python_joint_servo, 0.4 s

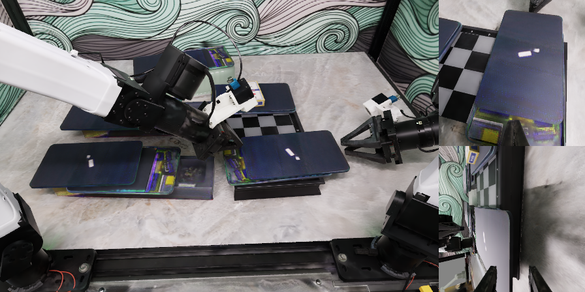R joints -35 103 45 -63 -56 -45, 222 -290 61, 25 84 -47, 4 -50 -87, 32. L joints -53 90 45 1 15 15, 205 -49 96, 20 -72 -66, -97 -26 -1, 0. Camera -218 -13 508, 71 -1 -70, -3 -100 -2
right.servo_j([-0.618, 1.797, 0.780, -1.092, -0.981, -0.794])
right.gripper.move(0.032)
left.servo_j([-0.927, 1.568, 0.787, 0.021, 0.269, 0.262])
left.gripper.move(0.000)

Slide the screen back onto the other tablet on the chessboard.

right.servo_j([-0.536, 1.454, 0.658, -0.811, -0.762, -0.207])
right.gripper.move(0.028)
left.servo_j([-0.912, 1.555, 0.813, -0.127, 0.268, 0.283])
